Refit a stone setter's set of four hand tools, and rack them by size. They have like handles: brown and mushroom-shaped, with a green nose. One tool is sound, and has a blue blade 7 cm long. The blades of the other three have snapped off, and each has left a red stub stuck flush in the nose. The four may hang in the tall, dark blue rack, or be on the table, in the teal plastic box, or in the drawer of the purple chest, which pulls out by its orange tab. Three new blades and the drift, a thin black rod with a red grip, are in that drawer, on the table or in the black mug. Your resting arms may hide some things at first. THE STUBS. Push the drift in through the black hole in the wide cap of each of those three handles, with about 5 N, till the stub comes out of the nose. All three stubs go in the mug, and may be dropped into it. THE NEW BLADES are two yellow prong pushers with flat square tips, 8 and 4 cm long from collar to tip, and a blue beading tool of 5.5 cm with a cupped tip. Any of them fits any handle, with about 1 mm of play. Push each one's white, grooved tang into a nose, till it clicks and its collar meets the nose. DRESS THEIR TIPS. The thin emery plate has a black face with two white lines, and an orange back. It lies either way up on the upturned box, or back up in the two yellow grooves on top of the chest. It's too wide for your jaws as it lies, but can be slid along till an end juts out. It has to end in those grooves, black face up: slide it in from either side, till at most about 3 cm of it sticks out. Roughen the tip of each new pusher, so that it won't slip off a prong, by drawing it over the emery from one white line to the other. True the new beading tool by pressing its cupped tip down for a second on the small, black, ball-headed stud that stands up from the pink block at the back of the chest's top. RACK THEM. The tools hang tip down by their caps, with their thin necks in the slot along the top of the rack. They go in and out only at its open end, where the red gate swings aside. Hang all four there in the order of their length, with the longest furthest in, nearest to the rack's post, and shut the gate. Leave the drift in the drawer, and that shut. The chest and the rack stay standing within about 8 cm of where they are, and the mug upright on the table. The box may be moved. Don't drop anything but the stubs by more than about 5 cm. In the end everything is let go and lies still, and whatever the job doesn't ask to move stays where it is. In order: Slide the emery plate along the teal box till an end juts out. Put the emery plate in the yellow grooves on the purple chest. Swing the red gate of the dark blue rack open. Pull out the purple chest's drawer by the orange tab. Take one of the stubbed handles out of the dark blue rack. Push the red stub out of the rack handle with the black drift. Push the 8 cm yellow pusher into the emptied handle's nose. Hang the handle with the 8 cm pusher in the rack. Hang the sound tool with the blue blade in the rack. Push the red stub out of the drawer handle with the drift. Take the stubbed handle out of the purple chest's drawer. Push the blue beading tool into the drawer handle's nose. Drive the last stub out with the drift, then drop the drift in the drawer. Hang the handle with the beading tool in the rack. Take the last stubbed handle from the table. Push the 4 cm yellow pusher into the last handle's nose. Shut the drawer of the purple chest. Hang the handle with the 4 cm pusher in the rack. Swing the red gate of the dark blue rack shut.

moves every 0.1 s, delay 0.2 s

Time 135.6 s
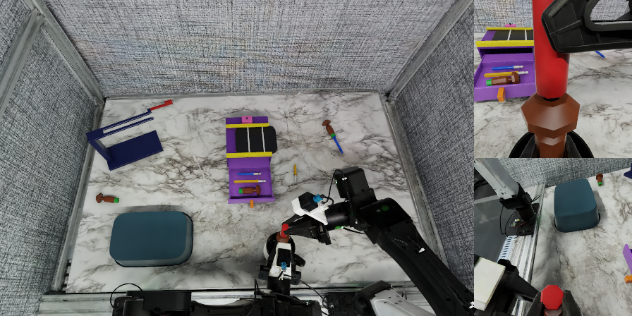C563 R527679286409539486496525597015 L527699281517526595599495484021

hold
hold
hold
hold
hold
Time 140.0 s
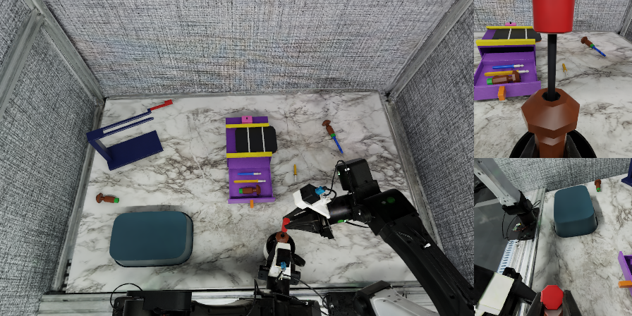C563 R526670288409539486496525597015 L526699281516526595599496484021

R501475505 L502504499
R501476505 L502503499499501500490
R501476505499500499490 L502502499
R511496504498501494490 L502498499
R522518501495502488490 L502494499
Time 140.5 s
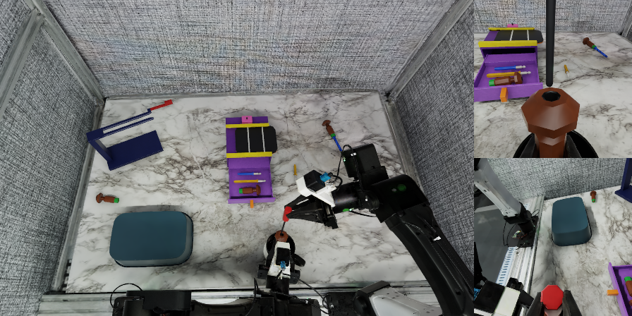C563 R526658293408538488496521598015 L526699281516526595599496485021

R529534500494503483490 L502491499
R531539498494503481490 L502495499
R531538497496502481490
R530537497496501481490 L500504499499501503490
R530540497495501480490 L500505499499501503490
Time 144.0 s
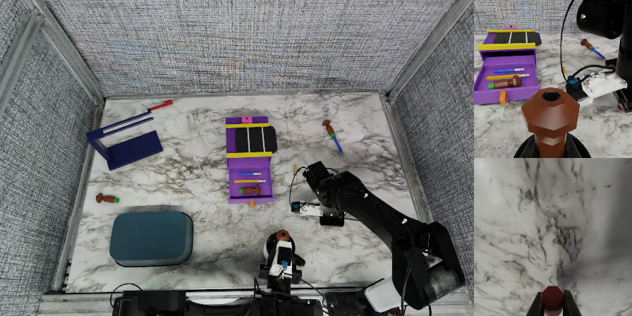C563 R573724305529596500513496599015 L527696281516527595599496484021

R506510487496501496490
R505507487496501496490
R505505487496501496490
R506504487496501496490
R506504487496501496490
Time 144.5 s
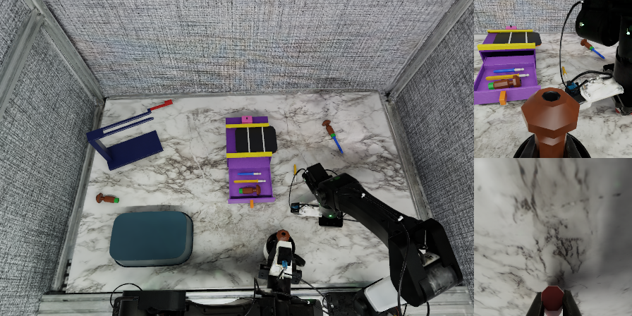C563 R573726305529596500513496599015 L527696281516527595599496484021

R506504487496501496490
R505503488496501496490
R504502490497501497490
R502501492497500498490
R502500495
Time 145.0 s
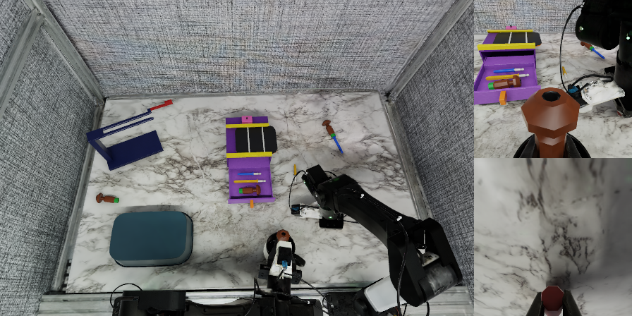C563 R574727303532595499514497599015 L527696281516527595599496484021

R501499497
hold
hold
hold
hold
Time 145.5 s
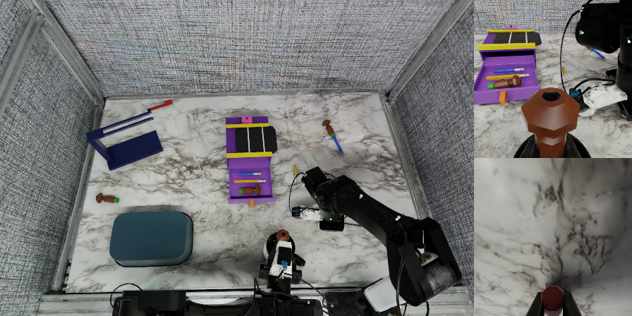C563 R574727302533594497514499599015 L527696281516527595599496484021

hold
R499500501501500500514 L487496504498501501490
R499500501501500500514 L473491508496502501490
R500500501501500500512 L464485509495503501490
R495487502 L463481512494503499490
R490473503 L464485512494504499490
R486463505 L464494511493504501490
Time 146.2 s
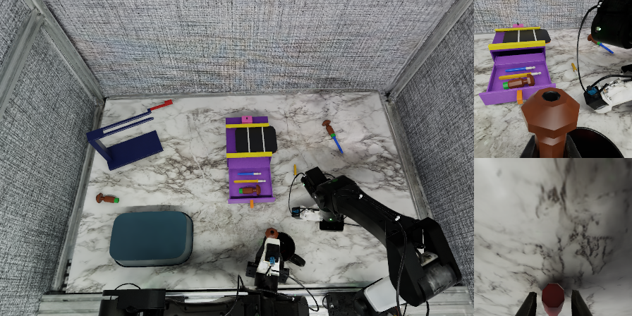C563 R574727301533594496513499599028 L516694283517531594598498483021

R477460511503500503500 L464498510493505502490
R472463512503500504500 L465498510493505501490
R468467512502499505500 L465499509493506502490
R465473514501499506500 L466498509493506501490
R464479514500499506500 L467499508494507502490
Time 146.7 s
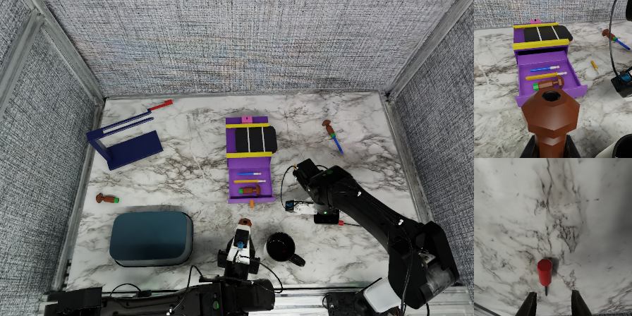C563 R565714306531595502510495599028 L498693288519538590598498480021

R462483515500499507500 L466501508494507503490
R472488510500500506500 L478502504495506504490
R470488512500500506500 L478502504494507504490
R467489514501500506500 L476503505494507504490
R459487519502498508500 L465503507493506504490
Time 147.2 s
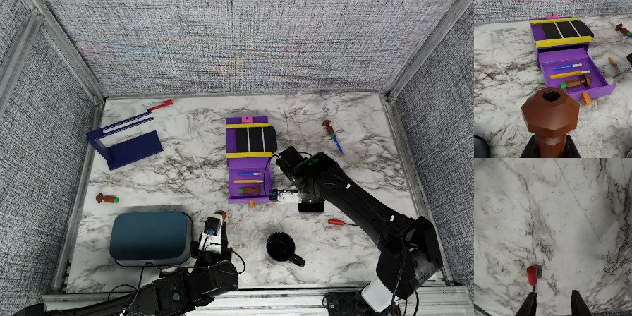C563 R553708312526596504507494600028 L485692291522544587597498477021

R467490514501499507500 L477502503495506503490
R468493514501499507500 L479504502494508504490
R465495516501499507500 L477505503493509504490
R457496520502498508500 L468505506493509504490
R465497515502499507500 L480502502495509502490
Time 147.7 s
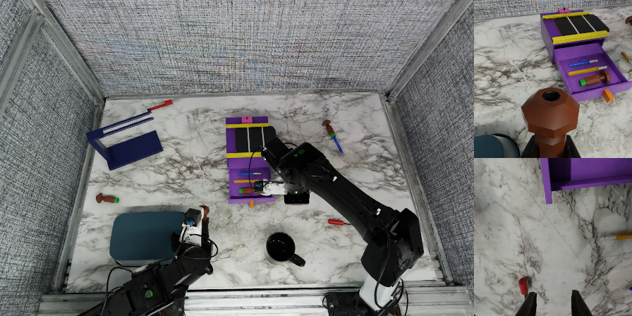C563 R540704318520598507504492600028 L471692296521550584597499477021

R466500515502499507500 L484503500495512502490
R465502517502499508500 L484504500493513503490
R456503522503498509500 L473501504494511502490
R465503517502498508500 L486498501496512501490
R464504517502498508494 L504494497499514499490
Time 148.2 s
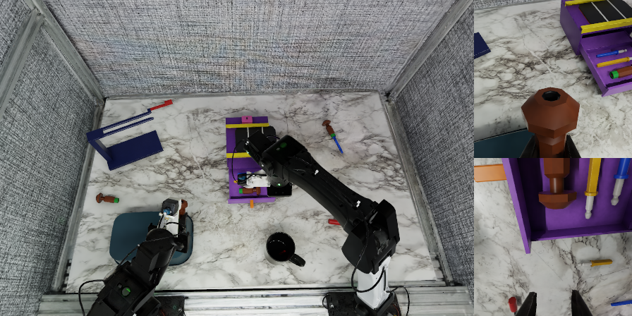C563 R527705325514598511501489599028 L454694299518557580598500478021

R464503517502498508494 L517489496501514498490
R461503520503498509500 L514486498503509497490
R465504516502498508500 L510485501504506497490
R475503510501499506500 L508484502504504497490
R482506508501500505500 L506485502504503497490
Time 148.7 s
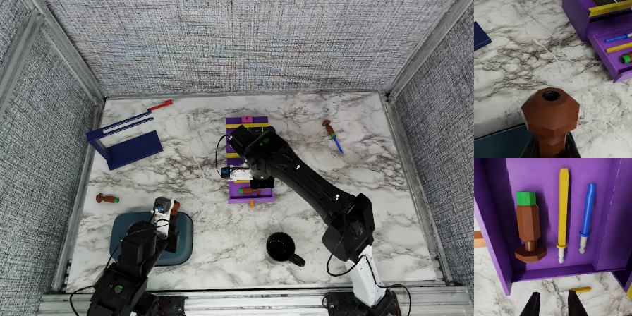C563 R515707331507599514498486599022 L453696298523561576595501470021

R487509506501500504500 L504487502504501498490
R488511507501500505500 L502493502
R488513507501500504500 L501497502
R488515507500500504500 L499497502
R488515507500500504500 L499498502
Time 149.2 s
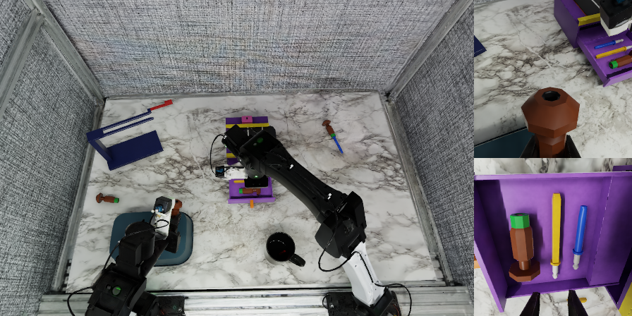C563 R512709332506599515498485599022 L455693298527558577594500467021

R488514507500499504500 L500498502
R488513507501499505500 L500498501
R489511506501499504500
R490509505501500504500
R490505505501500504500
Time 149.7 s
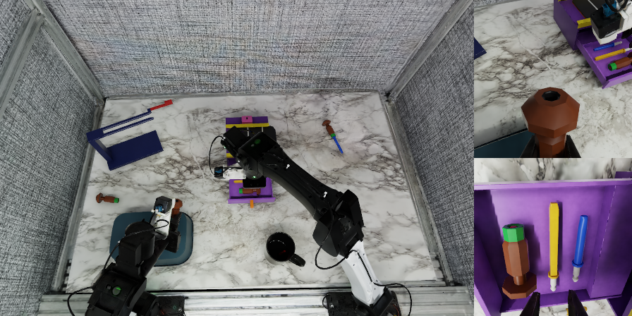C563 R511713333506599514498486599022 L455692299527558577594500467021

R491505505501500504500
R492505504500499504500
R492505504500499504500
R493504503
R496504502
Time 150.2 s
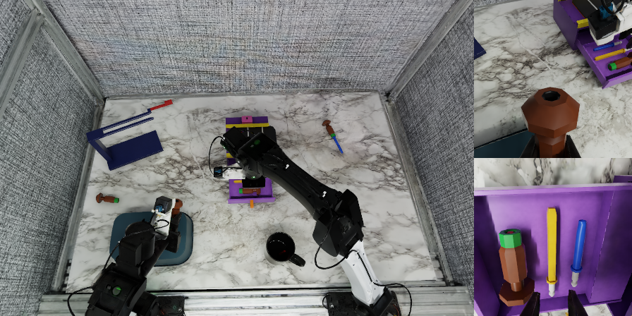C563 R510713333504599515498485599022 L455692299527558577594500467021

R498502501
hold
hold
hold
hold
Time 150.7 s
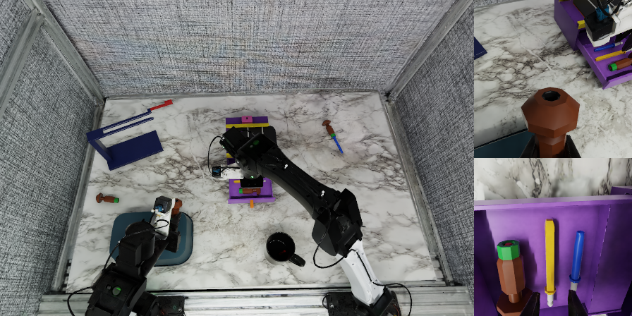C563 R508714334501599515498485599022 L455692299527557577595500467021

hold
R502504501
R502509502501501500500
R502512503
R500510504
R499505506502501501500
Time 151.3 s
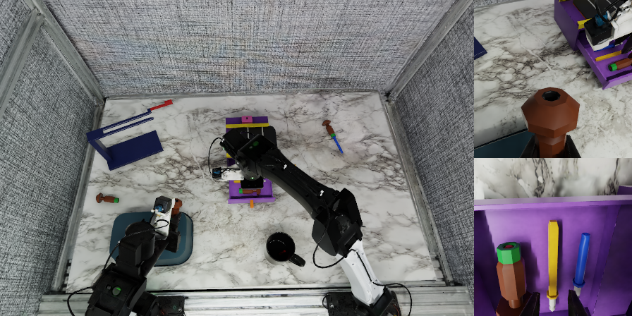C563 R509718333503599513497487599022 L455692299527557577595500467021

R498503506503501501500
R499505505
R501508504
R501506505
R501503505
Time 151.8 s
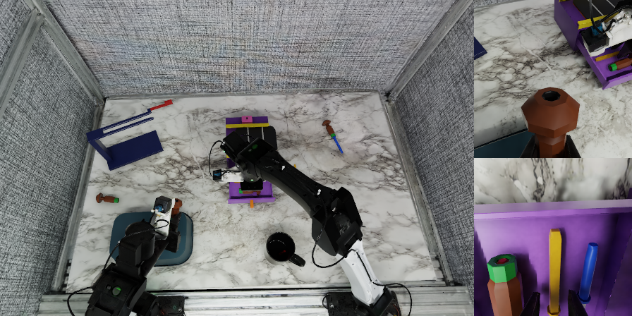C563 R509721333502599514497486599022 L455692299527557577595500467021

R501501505
R501501504
R502501503
R502501503
R502501503
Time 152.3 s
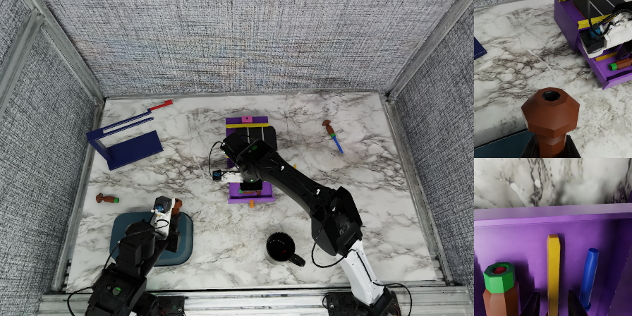C563 R508721334501599515498485599022 L455692299527557577595500467021

R503501502
R502500502
R502499502
R501499501
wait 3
R500499500500501501478
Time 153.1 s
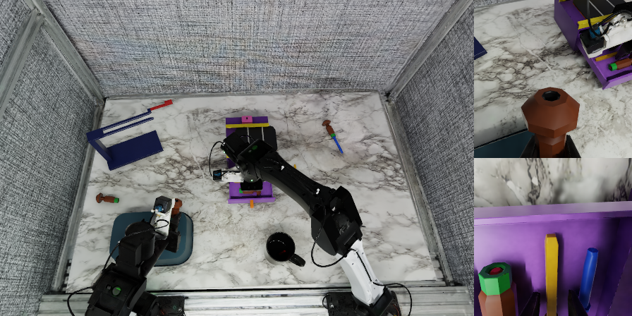C563 R509722334502599515498485599022 L455692299527557577595500467021

R500499500500501501478
R500499500500501501493
R500499500500501500493
R500499500500501500493
hold
hold
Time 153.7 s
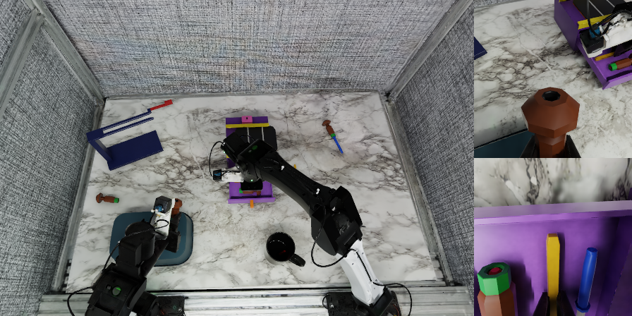C563 R509722334502599515499485599008 L455692299527557577595500467021

hold
hold
R500484499
R499469497
R498461497500499501493
R497460488504493503493
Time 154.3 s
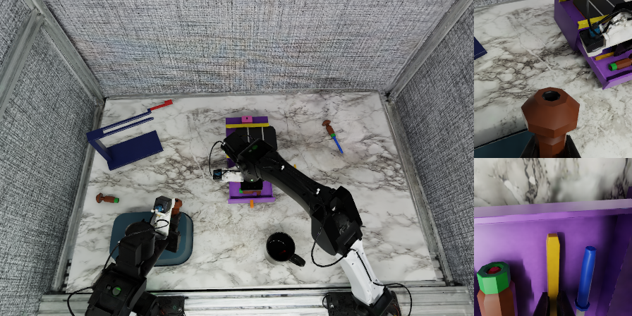C563 R509719334502599515499485599007 L455692299527557577595500467021

R498465476506487504493
R499466467509482506493
R489458468515477511493
R482457473518475514493
R480462476519475515493
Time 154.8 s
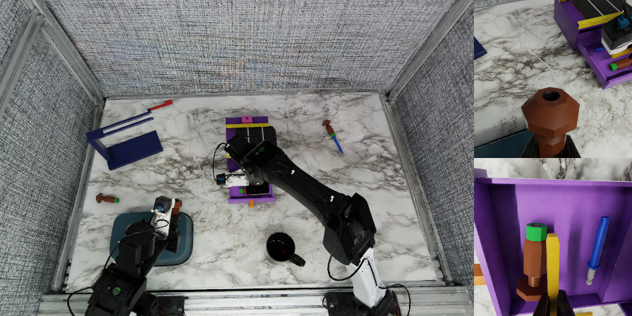C563 R512711325499598518489482598007 L455692299527557577595500467021

R480468478518475515493 L511502501492503498490
R480471477518475515493 L522503502485506496490
R479472476518474516493 L530505503479508495490
R477471475518474516493 L533508501477508494490
R477473474518474516493 L533509498476508493490
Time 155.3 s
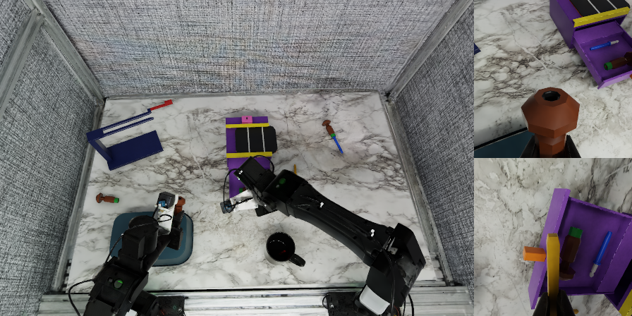C563 R511704313481593531466464587007 L460691301530564570593495464021

R477475474518474517493 L533508496475509493490
R478479472518474517493 L532508495475509493490
R478480472518474517493 L533507494474509493490
R476481472519474517493 L533509492473509493490
R476481472519474518493 L533509491473509493490
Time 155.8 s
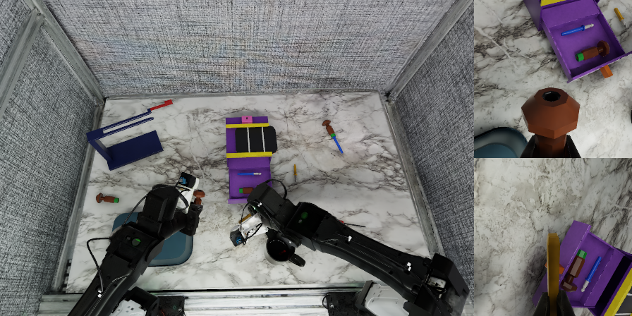C563 R510702300460585536449447568007 L472693304541579546588478459021

R477482471519474518493 L532509490472509493490
R477482471518474518493 L532509488472509493490
R476481471518474519493 L532508488472510494490
R476480470518474519493 L531507487472510494490
R479478479515480517493 L521506486478507495490
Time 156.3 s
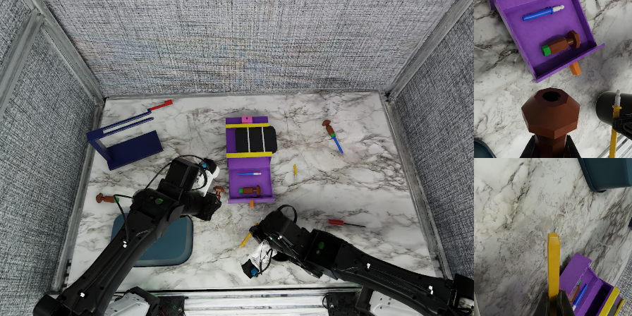C563 R508705288441574533440433543007 L485694307551585517582460459021

R480475489511486514493 L518506485479507496490
R482473497509492512493 L516505483479507496490
R485475498507494510493 L519505487479507496490
R488479497505495509493 L512506486483506497490
R489480496505496508493 L509505485485505498490
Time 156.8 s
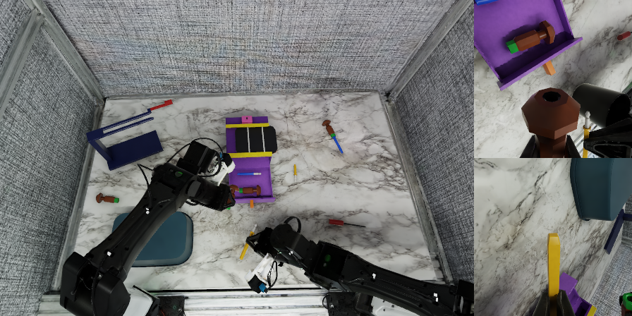C563 R505705283431566531441425529007 L494694308556583496576447463021

R491483497504496507493 L508504486486505498490
R494489498502498504493 L510504488487505498490
R498496500 L509505488486505498490
L508505487486505498490
L508504488486505498490
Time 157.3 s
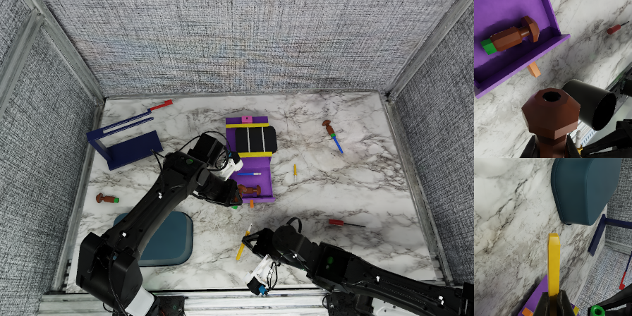C563 R502700282426560530445420523007 L498695308557581485574442466021

L506504488488504498490
L503504487490503498490
L501504487491503499490
L500504488492502499490
L500505490493502499490
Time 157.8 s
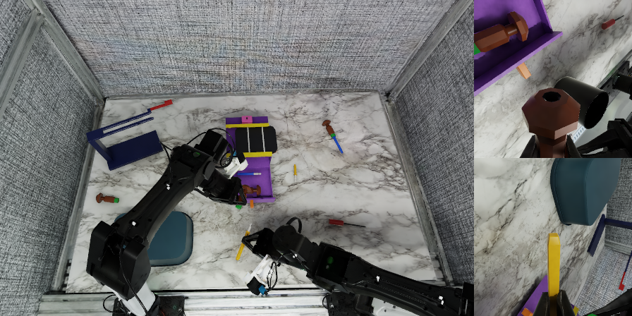C563 R502700282426560530445420523007 L500695308558579479572438468021

L500505490493502499490
L500505491494502500490
L499504493496501500490
L499502496
L499501498
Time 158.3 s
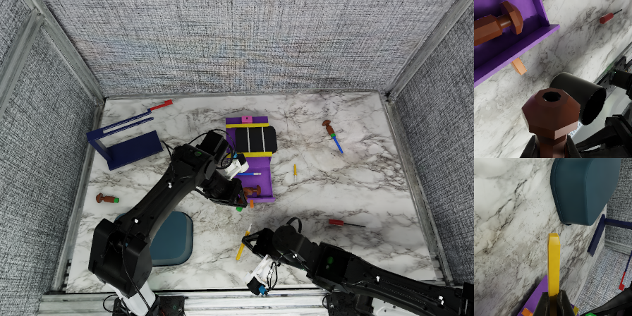C563 R502700282426560530445420523007 L501696306559577474571436470021

L499502498
L499502498
L499502499
hold
hold
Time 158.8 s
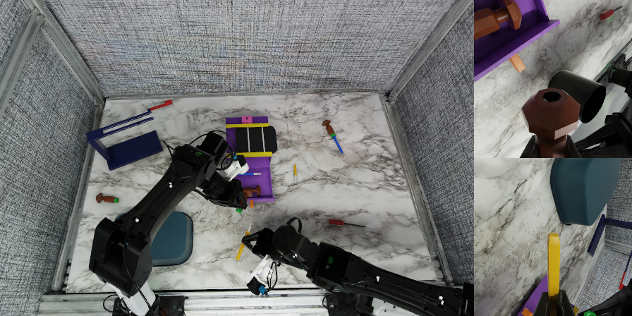C563 R502700282426560530445420523007 L501696305559576473570435470021

hold
R487495499
R476490499
R477490500
R479491502500503500493
R483494502500503499493
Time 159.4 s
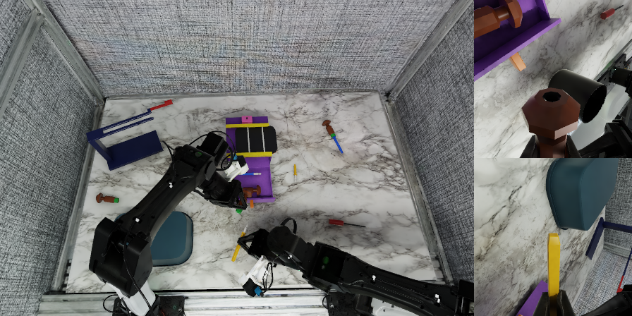C563 R497697281425559529445420523007 L501696305559576473570435471021

R481495501499503499493
R485496502
R494500507
R500502510
R503503512
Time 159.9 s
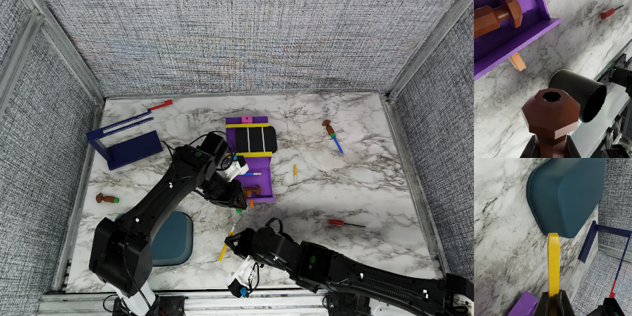C563 R491694281425559529446419524007 L501696305559576473570435471021

R503502513
R502501513
R501501511
R500502509
R499502506
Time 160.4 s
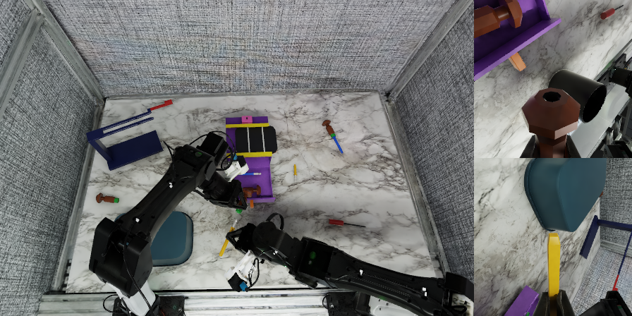C563 R492694285426560531446420526007 L501696305559576473570435471021

R499502504
R498501502
R498501502
R498501503
R498501503
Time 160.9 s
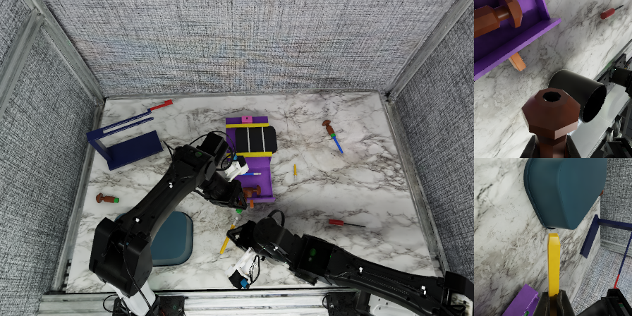C563 R492694286426560531446420526007 L501696305559576473570435471021

R499501502
hold
hold
hold
R501500503
